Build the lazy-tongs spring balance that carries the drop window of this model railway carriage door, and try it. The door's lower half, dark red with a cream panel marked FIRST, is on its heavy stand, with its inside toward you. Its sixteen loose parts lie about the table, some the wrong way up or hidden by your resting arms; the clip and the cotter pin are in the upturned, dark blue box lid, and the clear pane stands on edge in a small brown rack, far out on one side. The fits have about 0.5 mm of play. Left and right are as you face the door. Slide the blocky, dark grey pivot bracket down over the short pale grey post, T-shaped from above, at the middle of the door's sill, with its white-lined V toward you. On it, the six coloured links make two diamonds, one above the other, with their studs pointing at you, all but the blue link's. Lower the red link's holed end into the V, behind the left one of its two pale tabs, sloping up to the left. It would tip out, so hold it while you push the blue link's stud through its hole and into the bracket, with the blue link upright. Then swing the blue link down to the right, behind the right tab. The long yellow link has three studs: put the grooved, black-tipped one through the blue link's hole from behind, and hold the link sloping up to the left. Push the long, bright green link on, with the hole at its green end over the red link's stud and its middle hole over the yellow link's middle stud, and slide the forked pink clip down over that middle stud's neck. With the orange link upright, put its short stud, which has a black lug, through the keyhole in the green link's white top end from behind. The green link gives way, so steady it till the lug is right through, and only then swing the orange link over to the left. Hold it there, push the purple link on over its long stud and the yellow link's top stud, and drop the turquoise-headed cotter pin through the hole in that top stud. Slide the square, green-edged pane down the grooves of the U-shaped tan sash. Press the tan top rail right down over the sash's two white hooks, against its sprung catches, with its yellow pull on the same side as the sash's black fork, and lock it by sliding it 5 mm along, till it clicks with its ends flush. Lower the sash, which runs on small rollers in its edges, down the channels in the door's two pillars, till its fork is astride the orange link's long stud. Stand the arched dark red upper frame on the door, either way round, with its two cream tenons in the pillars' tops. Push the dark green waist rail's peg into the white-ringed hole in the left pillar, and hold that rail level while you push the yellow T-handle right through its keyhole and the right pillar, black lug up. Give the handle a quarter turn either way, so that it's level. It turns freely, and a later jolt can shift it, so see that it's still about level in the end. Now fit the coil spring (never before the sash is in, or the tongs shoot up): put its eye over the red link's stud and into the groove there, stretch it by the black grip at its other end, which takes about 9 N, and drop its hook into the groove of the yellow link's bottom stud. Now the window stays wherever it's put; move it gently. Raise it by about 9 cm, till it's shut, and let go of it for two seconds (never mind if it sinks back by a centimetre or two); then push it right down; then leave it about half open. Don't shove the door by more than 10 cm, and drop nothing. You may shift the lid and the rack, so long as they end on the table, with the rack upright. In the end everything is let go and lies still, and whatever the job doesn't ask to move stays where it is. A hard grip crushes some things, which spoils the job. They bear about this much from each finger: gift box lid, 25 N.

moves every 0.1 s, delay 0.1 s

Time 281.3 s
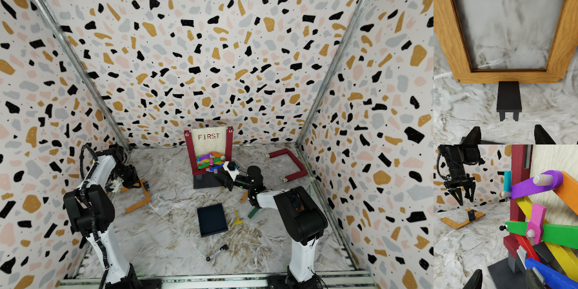C546 R495677368408506538538500592040 L394697367520598510447502585047

L505519510504501502500
L506518508503501502500
L505515508503501501500
L504513507
L504513505
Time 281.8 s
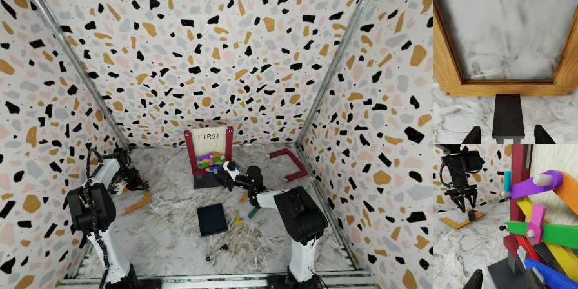C546 R495677368408506538538500592040 L395704368520597511447501585047

L504513503501501501500
L505513503
L505511503
L505510503
L504509503
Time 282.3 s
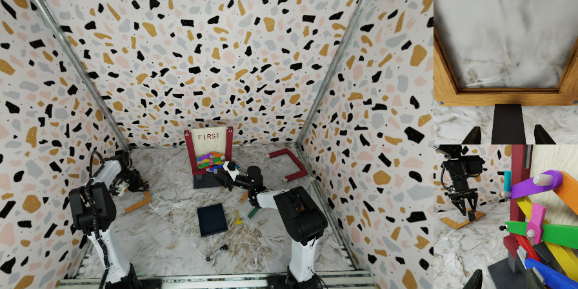C546 R495677368408506538538500592040 L396707368520597511447501585047

L504507503
L504506503
L504505503
L504505502
L504504502
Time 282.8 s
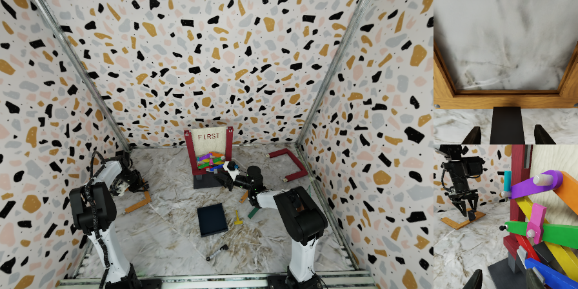C546 R495677368408506538538500592040 L396708368519597512447501585047

L503503501
L501502501500500501470
L500501501499500500470
L500501500499500500484
L500501500499500500489
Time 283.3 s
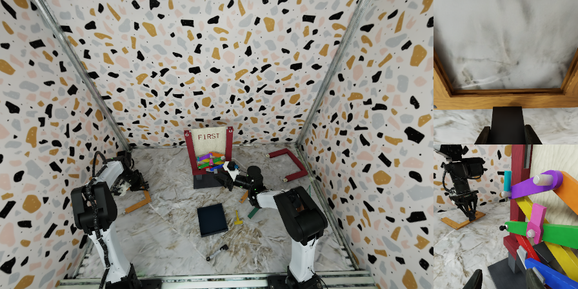C546 R495677368408506538538500592040 L397709369519597512447500585029

L500500500499500500489
L500500500499500500489
hold
hold
hold
hold
